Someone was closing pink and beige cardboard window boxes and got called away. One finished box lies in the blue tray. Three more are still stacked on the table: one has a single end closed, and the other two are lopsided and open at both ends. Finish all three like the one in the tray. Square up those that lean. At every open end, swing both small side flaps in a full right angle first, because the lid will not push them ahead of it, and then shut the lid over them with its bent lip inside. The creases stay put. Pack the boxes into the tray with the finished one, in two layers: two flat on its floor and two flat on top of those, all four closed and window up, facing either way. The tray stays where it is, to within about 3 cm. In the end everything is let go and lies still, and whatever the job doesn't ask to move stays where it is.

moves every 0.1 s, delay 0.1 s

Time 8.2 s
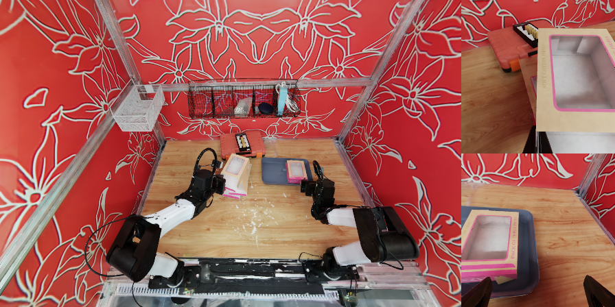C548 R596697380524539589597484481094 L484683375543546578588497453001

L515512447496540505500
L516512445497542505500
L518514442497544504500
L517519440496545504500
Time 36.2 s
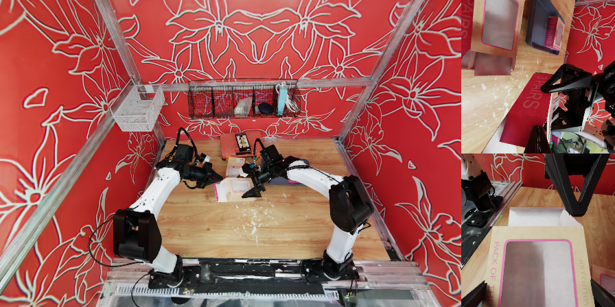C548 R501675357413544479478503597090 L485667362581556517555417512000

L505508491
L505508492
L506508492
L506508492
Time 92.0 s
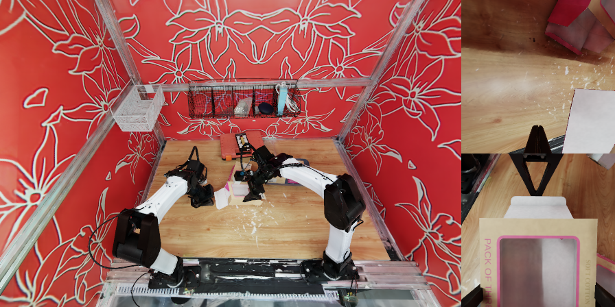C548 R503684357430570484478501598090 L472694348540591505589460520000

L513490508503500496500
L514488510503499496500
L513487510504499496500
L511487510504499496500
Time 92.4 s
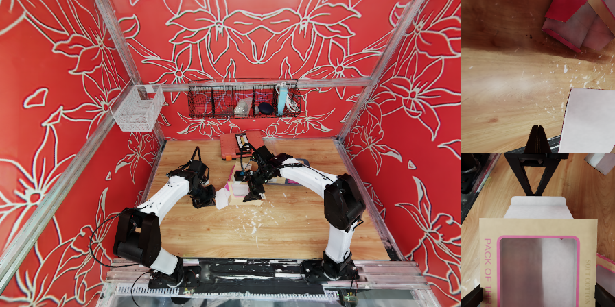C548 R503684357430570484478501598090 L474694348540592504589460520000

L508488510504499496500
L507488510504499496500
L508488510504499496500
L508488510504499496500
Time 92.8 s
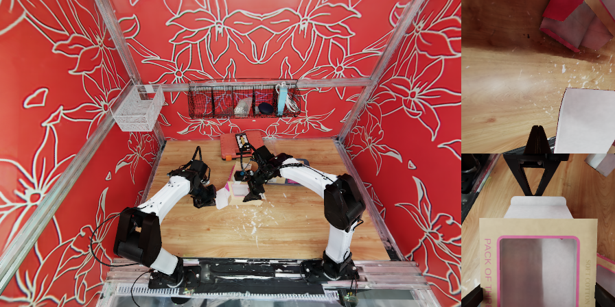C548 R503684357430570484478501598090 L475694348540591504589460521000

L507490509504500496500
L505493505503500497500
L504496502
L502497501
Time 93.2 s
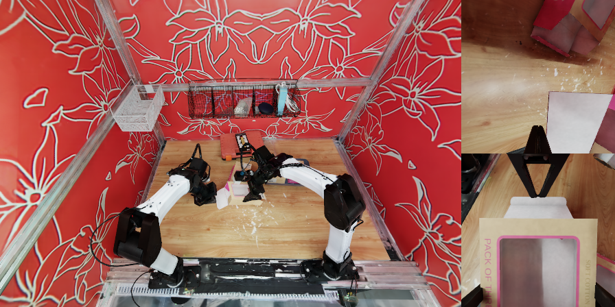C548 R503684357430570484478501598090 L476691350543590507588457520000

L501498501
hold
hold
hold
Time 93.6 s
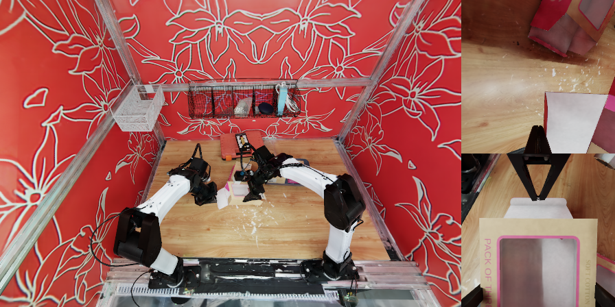C548 R503684357430570484478501598090 L477691350543590507588456520000

hold
L498503499503500489500
L497507498505500478500
L502510497507501468500
L509510500509502463500
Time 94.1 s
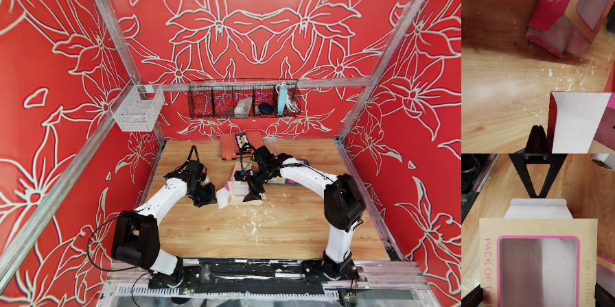C548 R503684357430570484478501598090 L476693350553584510582446522000

L519504503512504460500
L522498506514504458500
L518490507514503458500
L513486507513502458500
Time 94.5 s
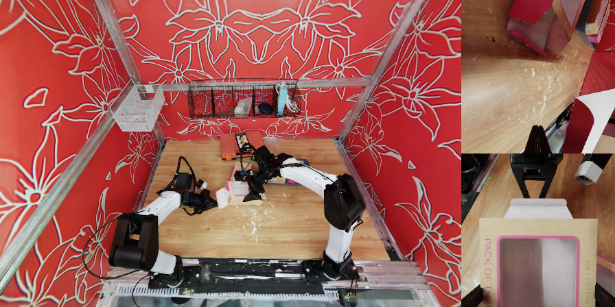C548 R503684357430570484478501598090 L479697349582555517552416517000

L505480504510502468500
L498474502509503477500
L496467501507503486500
L495470498504502492500
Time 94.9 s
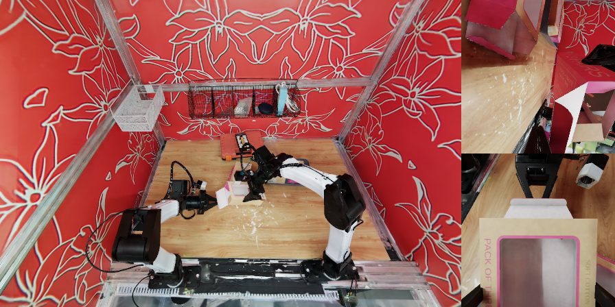C548 R503684357430570484478501598090 L480693351592532520531405511000

L500469497502502498500
L502471498500502503500
L510476498497501508500
L516482498495501513500
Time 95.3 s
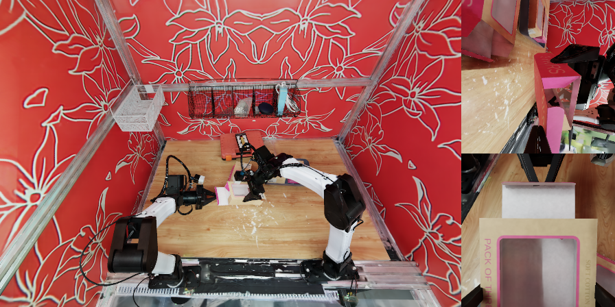C548 R503684357430570484478501598090 L480682353593529521528404506000

L524491498494500511500
L525496502494498508500
L520505503494496505500
L515507507496495503500
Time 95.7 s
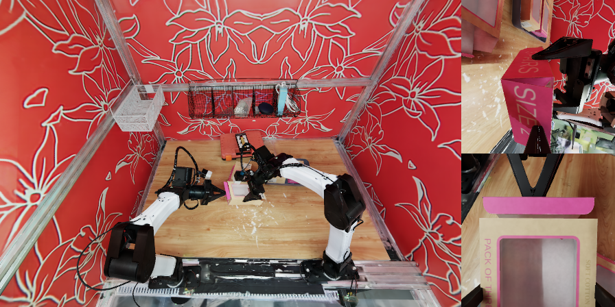C548 R503684357430570484478501598090 L488676351591537516536407508000

L507505510499495502500
L502505509500496502500
L500506507500497502500
L500506505
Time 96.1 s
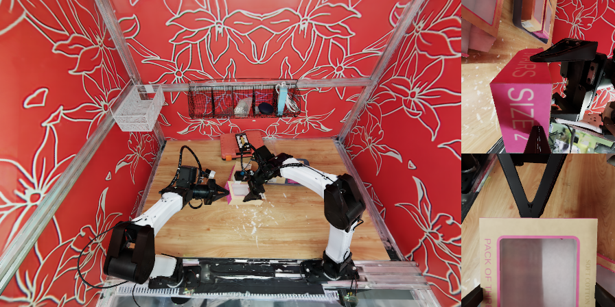C548 R503684357430570484479501598090 L491676352591539517537408511000

L500506505
L500506505
L500506504
L500505503
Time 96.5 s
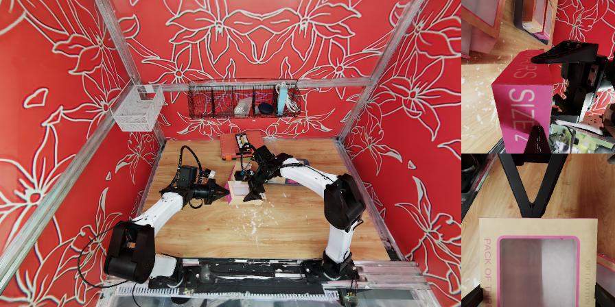C548 R504684357431571485479501598090 L491677353590539518538408511000

R498499498 L499504502
R498498498 L499503501
R498498497 L499503501
R497498498 L499503500
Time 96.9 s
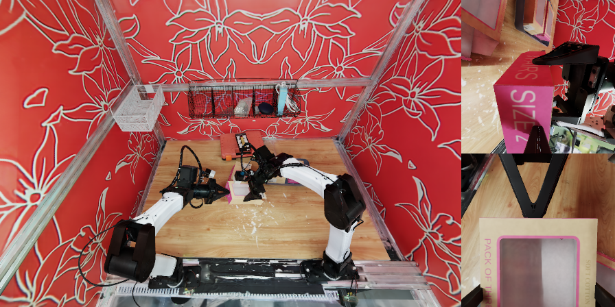C548 R504685358431571485479501598090 L491677354590540519538408511000

R497498498 L499502499
R497498498
R497498498
R497498498
R497498498
R498498498
R498498499
R498498499
R498498499 L500501498
R498498499 L500501498
R498498499 L500501498
R498498499
R498498499
R498498500
R498498500
R498498500 L484493496500497500500
R498498500 L467485493500494499500
R498499502494507497500 L458477482500492499500
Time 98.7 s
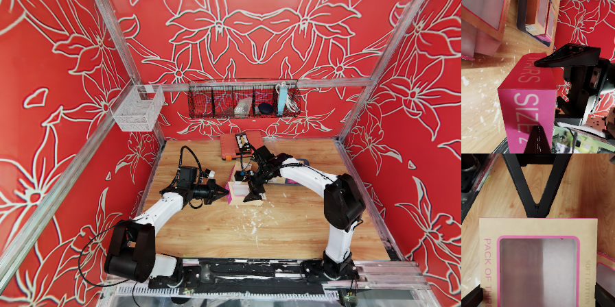C548 R502683355429568481476502597090 L487678354589541521539409513000

R503504508488517489500 L459470472501492499500
R507508513476531480500 L475469456501494498500
R508515512466542473500 L487472447499494498500
R511521510459551468500 L497476441497494497500
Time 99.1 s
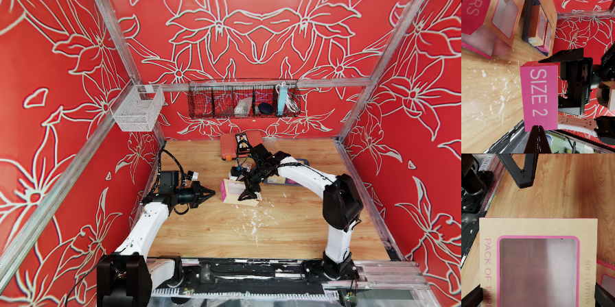C548 R498679356428566481488515598090 L477670347586540532538408512000

R515524509457556464500 L500477443496492497500
R518524509458560463500 L500487463494493498500
R519522511460562462500 L499496481493495499500
R521522510462564462500 L499503496492496499500
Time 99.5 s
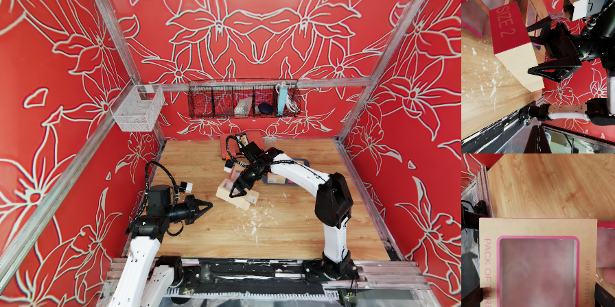C548 R495679356436574480536552578090 L476662331585537538536407510000

R523521510464565462500 L499503500494497499500
R525521509467566462500 L499499500497498499500
R526520509470566462500 L500497499
R527519509473567462500 L500497499
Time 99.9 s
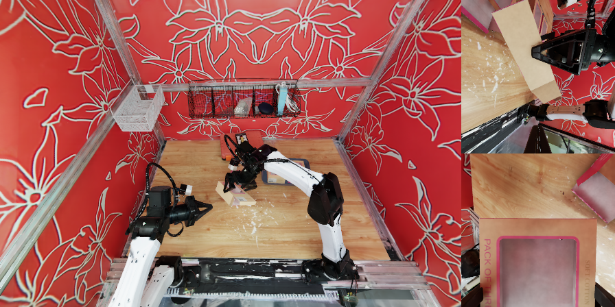C548 R494680355446582482579557522090 L476663330584539538535408516000

R528519508475568462500 L500496500
R530518508478569462500 L505498502
R532517508480570463500 L511501505
R533516508484571463500 L515503508
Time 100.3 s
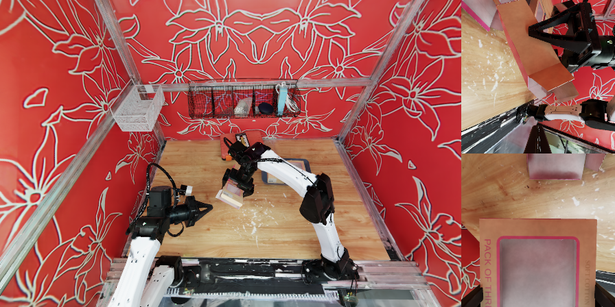C548 R494680354458589483585533459090 L477664330584540537535408519000

R535515508486571463500 L515506511
R534515509492553469500 L508503512503497500500
R533516511497534475500 L503500511503497500500
R533516512501520479500 L500497509503497500500
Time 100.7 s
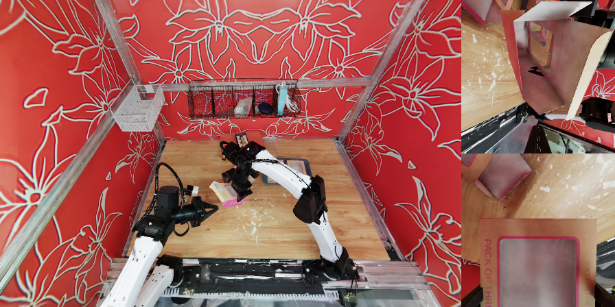C548 R494680353469594486552504414090 L481665331584540536536408519000

R530515514503512482500 L500498507503499500500
R528514514505508484500 L500498505
R527514514505505485500 L500498505
R525513513505504486500 L500498503
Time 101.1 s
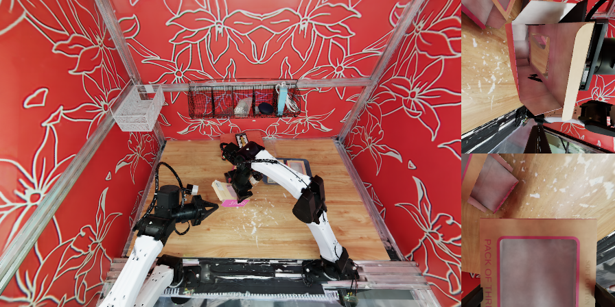C548 R496680353472595486545500411090 L481665332584540537535408519000

R521511511505502489500 L500498502
R516509511505501491500
R512506509504501494500
R507502507504500496500
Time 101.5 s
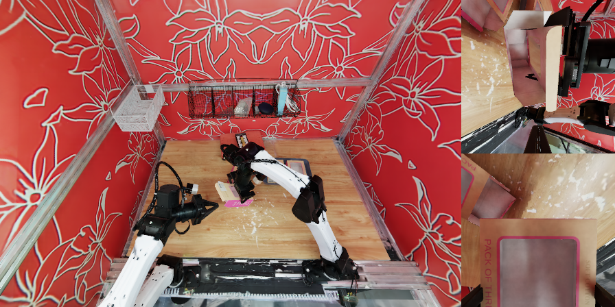C548 R500683354480597488543498410090 L481665332584539538535408517000

R504501504503499498500
hold
hold
R498499500
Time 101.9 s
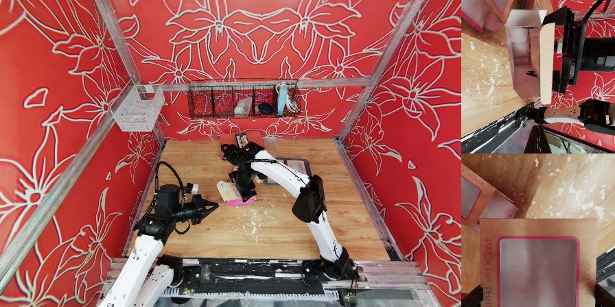C548 R502684356484598491543499410090 L481665332584539538535408517000

R498498500
R498498500
R498498500
R498498500
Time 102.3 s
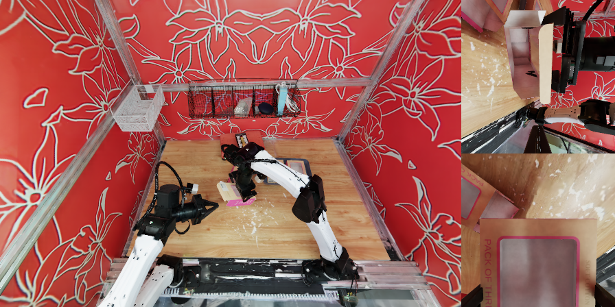C548 R502684356484598491543499410090 L481665332584539538535408516000

R498498499
R498498499
R499498499
R499498499
R499498499
R500498499
L511511498501499496500
R500498499 L522521497502498492500
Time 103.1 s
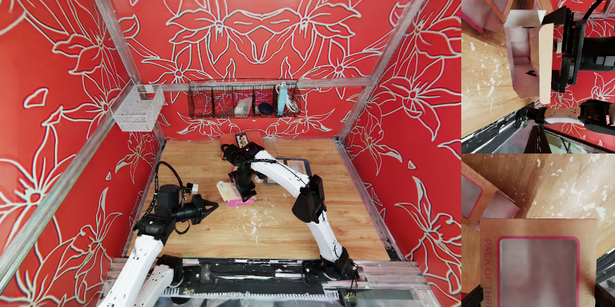C548 R502684356483598491543499410090 L481666333584539538535408517000

R500498499 L528528496502498489500
R500498500 L527512509504496490500
R500498500 L524496523507493492500
R500498500 L514486530508493494500
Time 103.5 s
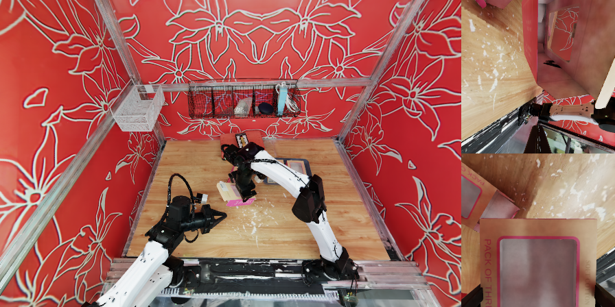C548 R502684356484598491543499410090 L489677329587536534531407519000

R500498500 L504488529506494496500
R500498500 L497489525505495496500
R500498500 L497487523505497497500
R500498500 L501487520505499497500
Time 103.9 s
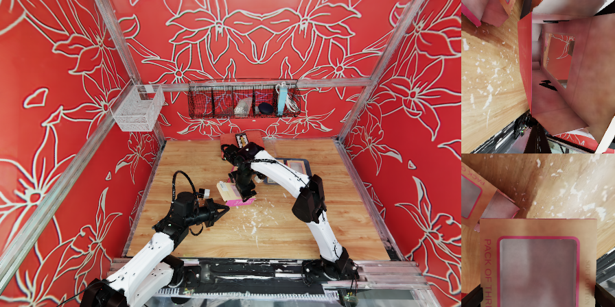C548 R502684356483598491543499410090 L491678336586534539529406520000

R500498500 L504487518505501497500
R500498500 L504485514506501497500
R500498500 L505486512507501497500
R500498500 L506486511507501497500
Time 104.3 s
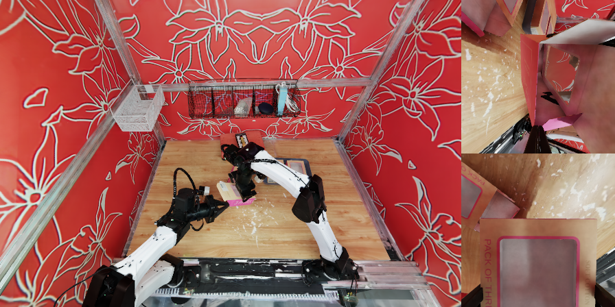C548 R502684356483598491543499410090 L491680341585534539528406521000

L506488511506501498500
L507489510506501498500
L508490510506500498500
R499499499 L508490509505500498500
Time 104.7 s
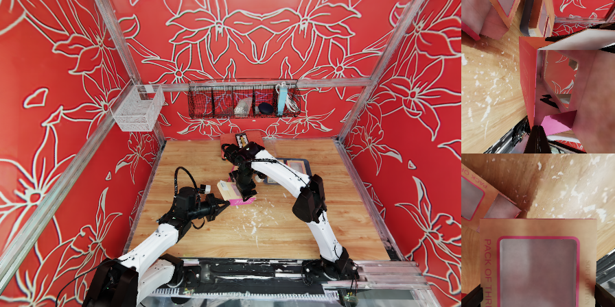C548 R503684357484598492543500410090 L492680342586533539527406520000

R498499497 L505490508505500498500
R497498496 L504489507504499499500
R496498496 L504489506504499499500
R496498496 L504489506504499499500
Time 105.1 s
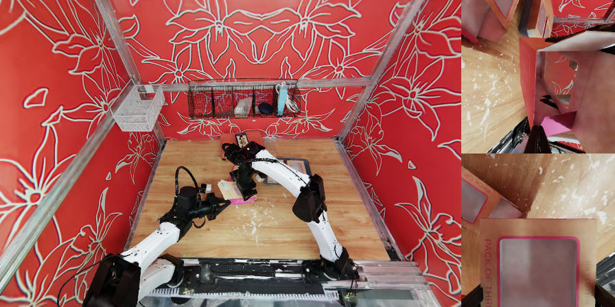C548 R503684357485599493542500409090 L492680343586533539527406519000

R496498496 L504489506504499499500
R497498497 L503490506504499499500
L501493504
R504500505 L500497502
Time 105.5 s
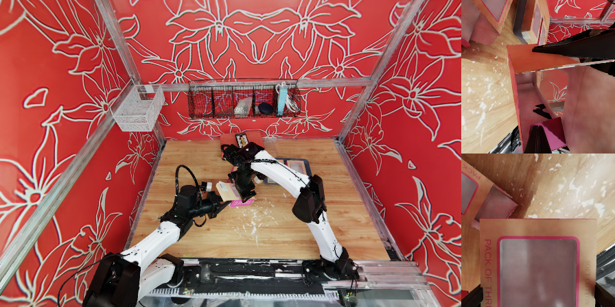C548 R501684355482598489544499410090 L493678345586531540527405516000

R504501506
R504502506
R504502506
R504502504
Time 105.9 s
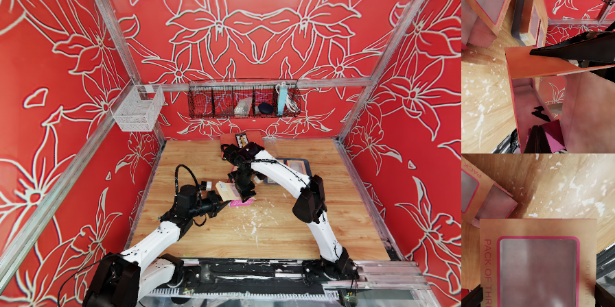C548 R501683355481598490544499410090 L493677345586530541526405515000

R502502503
R501502502
R501502501
R501502501
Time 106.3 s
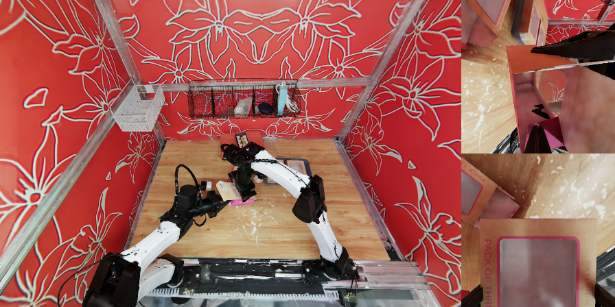C548 R501683355483598491544500410090 L493677345586530541526405515000

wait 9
L484491500500500499500
L469481502500500498500
L460479510
L463483513501504499500
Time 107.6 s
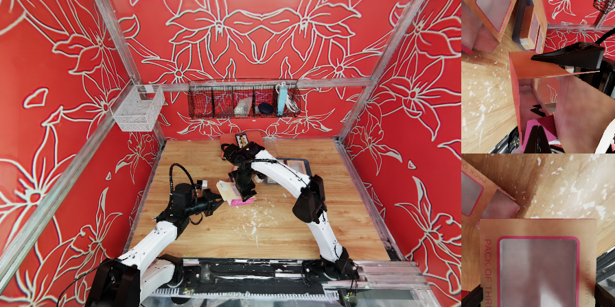C548 R502683356483598492544500410090 L485672349585528546523404515000

L470494512499507500500
L479504517497507501500
L487507523498507500500
L492507526500506500500
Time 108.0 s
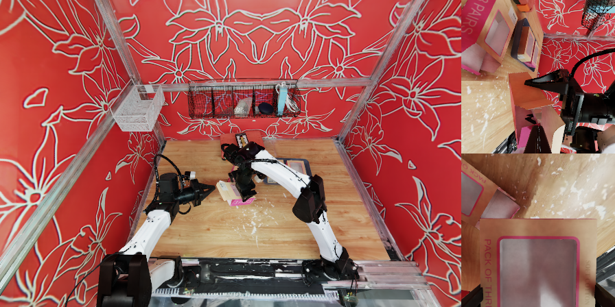C548 R502683356483598492544500410090 L476670357585528544523404517000

L504507519501505500500
L516506510502504500500
L518501500504503500500
L514499497503501500500
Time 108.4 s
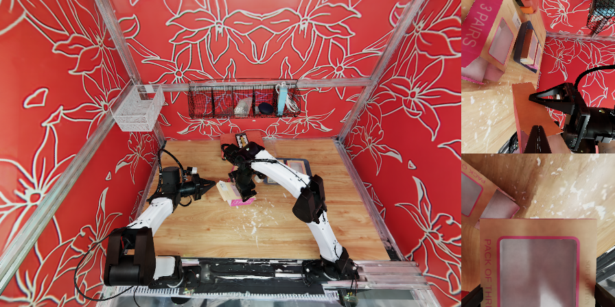C548 R502683356483598491544500410090 L477673363587529540524404517000

L507501491
L507504483
L508504481
L508503484
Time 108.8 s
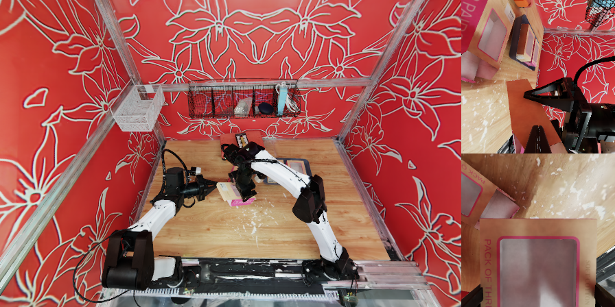C548 R502683356483598491544500410090 L481672360588528540524404515000

L506505489
L506507491
L507508492
L507508493
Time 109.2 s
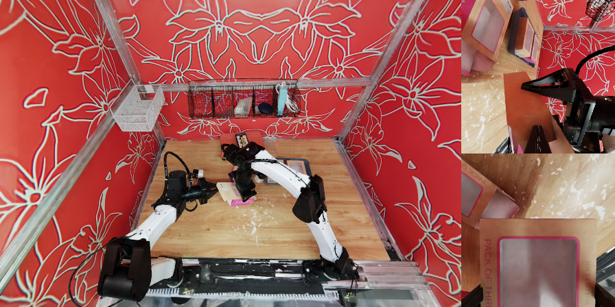C548 R502683356483598491544500410090 L484672357588528539524404515000

L506508494
L506508494
L503507495
L503507497
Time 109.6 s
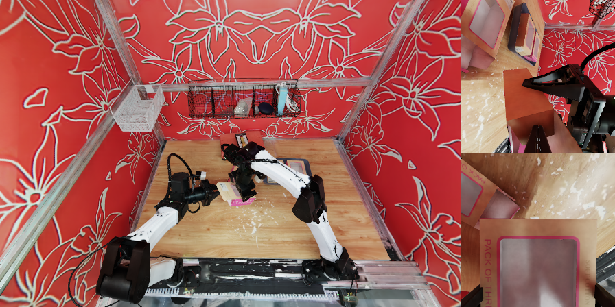C548 R502683356483598491544500410090 L487674356588528539524404515000

L504507498
L505508498
L503508498
L500509499
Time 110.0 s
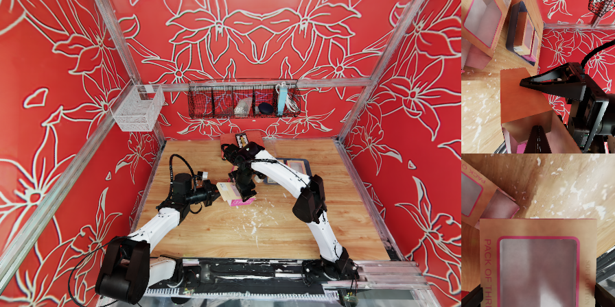C548 R502683356483598491544500410090 L488673356588527540524404514000

L498510499
L498510498
L499510497
L499511497
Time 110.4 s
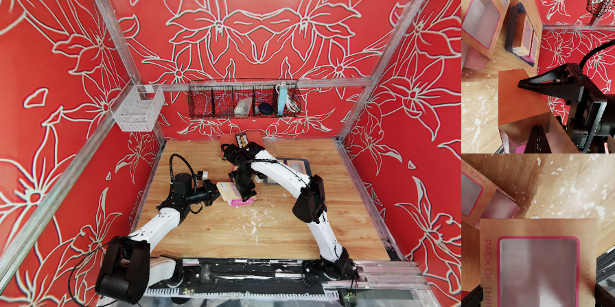C548 R502683356483598491544500410090 L488673356587527540524404513000

L499509498
L499505499
hold
hold
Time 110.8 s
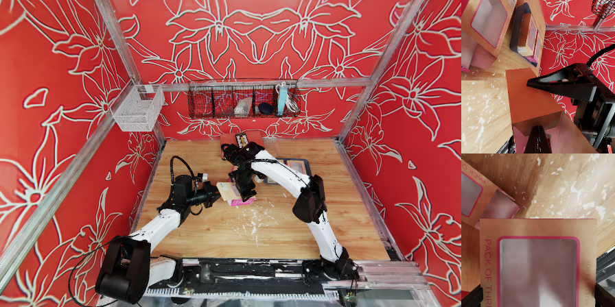C548 R502683356483598491544500410090 L488676355587528541524404515000

hold
L490494490
L479489481500500501500
L472483473
L474475468496503509500
